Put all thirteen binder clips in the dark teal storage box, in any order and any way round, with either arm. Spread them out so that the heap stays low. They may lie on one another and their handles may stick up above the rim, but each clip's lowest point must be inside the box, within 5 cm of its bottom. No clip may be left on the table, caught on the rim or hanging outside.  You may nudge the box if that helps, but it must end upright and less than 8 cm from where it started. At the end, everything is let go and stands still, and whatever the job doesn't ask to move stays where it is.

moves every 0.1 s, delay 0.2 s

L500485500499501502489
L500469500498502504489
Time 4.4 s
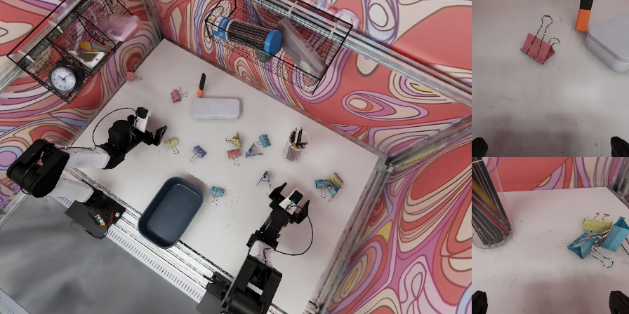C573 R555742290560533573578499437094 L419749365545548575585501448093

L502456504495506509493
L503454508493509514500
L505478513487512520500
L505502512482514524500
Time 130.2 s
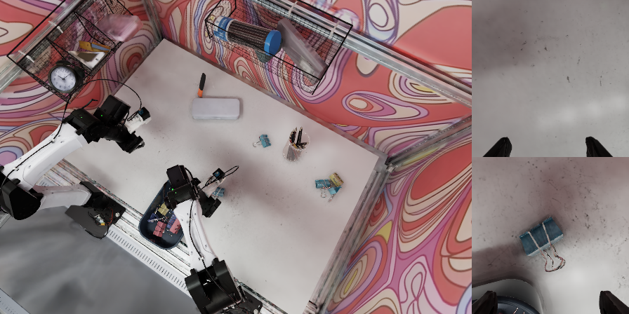C573 R477739288528594521571495430078 L410729337520596518568499426056

R523493546510505498500
R524493545510505498500
R525492546510505498500
R525492546510505498500
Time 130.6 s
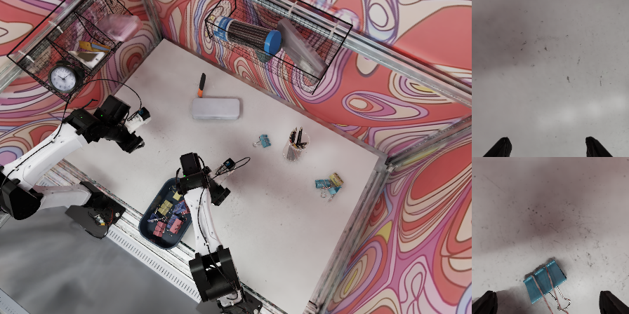C573 R486740298532592522567495426078 L410729337520596518568499426056

R525492546510505498500
R525492545510505497500
R526492545510505497500
R526491545510505497500
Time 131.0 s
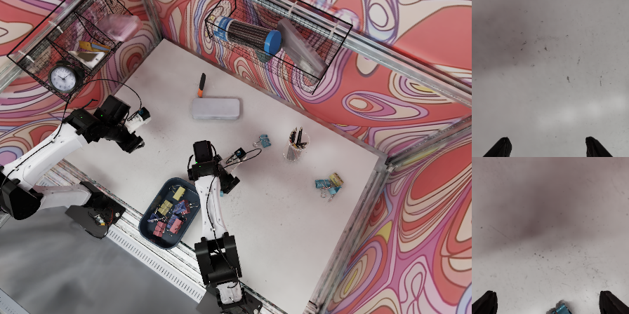C573 R495741309537590524561496421078 L410729337520596518568499426056

R527491545510505497500
R528490544510506497500
R528490544510506496500
R526491541509505496500
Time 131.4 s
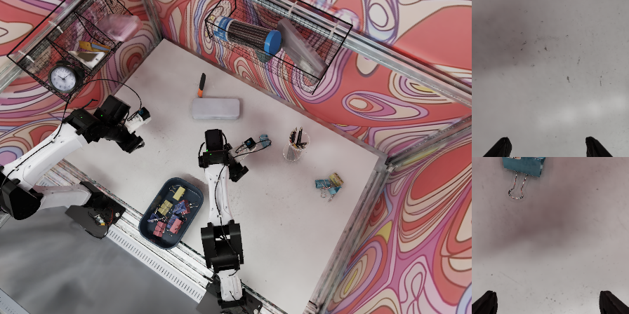C573 R505741321541587526556498417078 L410729337520596518568499426056

R523491536508505497500
R519492530507504497500
R512492521506503498500
R510492518505502499500
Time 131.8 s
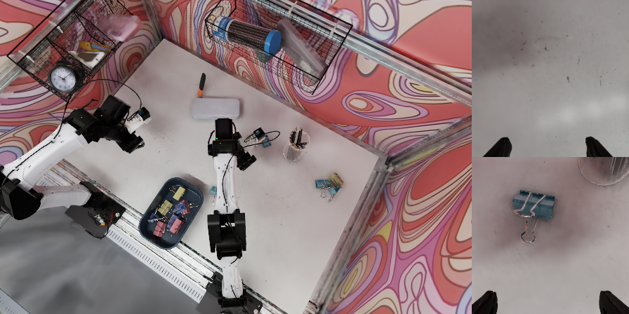C573 R512741331545585528552501414078 L410729337520596518568499426056

R509492517505502499500
R510492519505502499500
R510493517505502499500
R509494515504501499500
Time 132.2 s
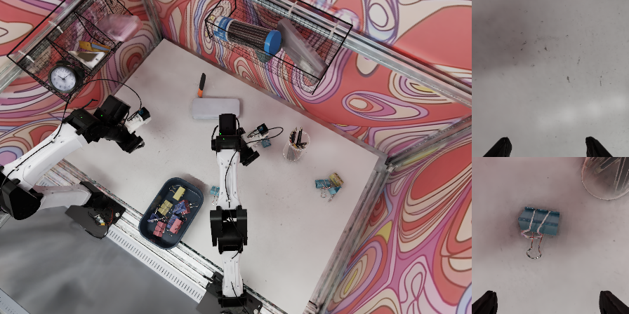C573 R515740334547583529550502413078 L410729337520596518568499426056

R508494514504501499500
R507493515504501499500
R507493515505502499500
R506493513505501499500
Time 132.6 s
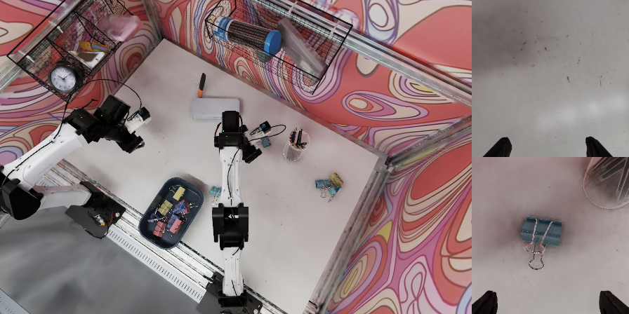C573 R517741337548583529549502413078 L410729337520596518568499426056

R504494510504501499500
R503494509504501500500
R502493509504501500500
R502494509504501500500
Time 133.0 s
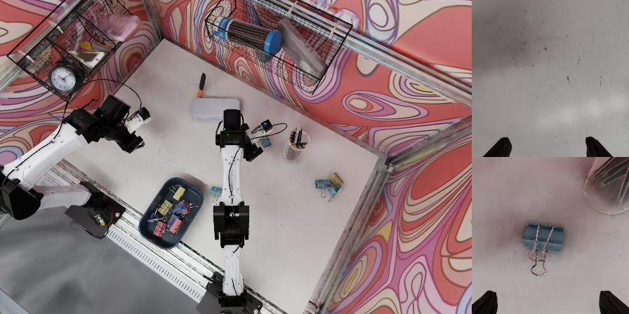C573 R518741338548583528548502413078 L410729337520596518568499426056

R502494509505501500500
R502495507504501500500
R501496506503500500500
R501497505
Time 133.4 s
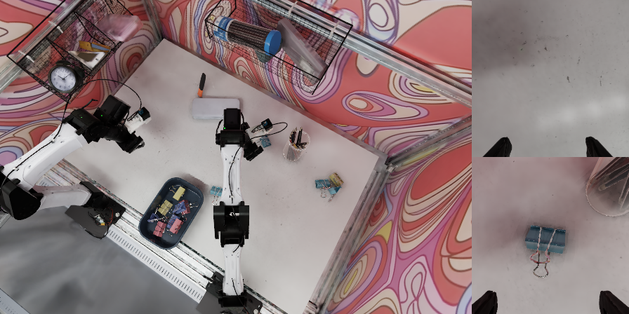C573 R519740339549582529548503412078 L410729337520596518568499426056

R500497504
R500499502
hold
hold
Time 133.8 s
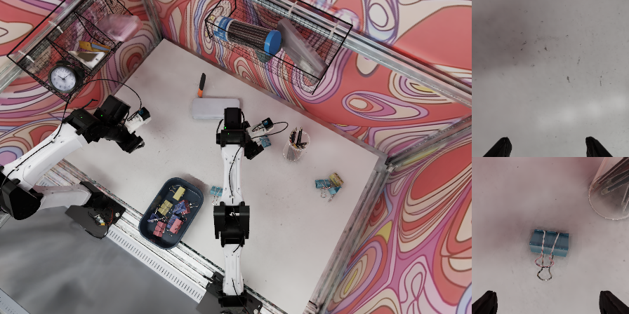C573 R519739340549582531548505412078 L410729337520596518568499426056

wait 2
R506513503500501500500
R513524507500502500500
R512524506
R514528506499502500500
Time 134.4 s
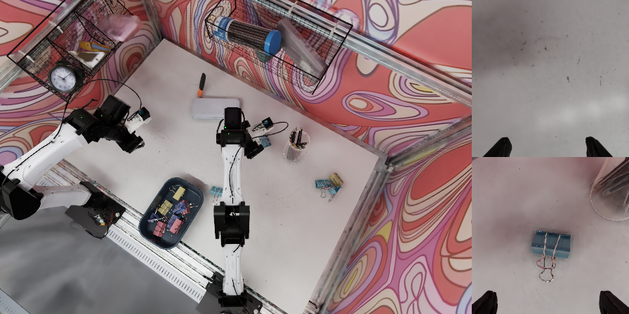C573 R520740342549581532547506412078 L410729337520596518568499426056

R511524506499502500500
R510522507
R507516506
R506511506
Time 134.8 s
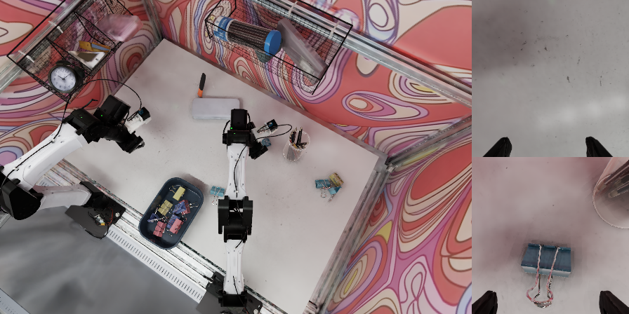C573 R524748343550582529545505411078 L410729337520596518568499426056

R505507506
R505506507
R505508506
R504509505
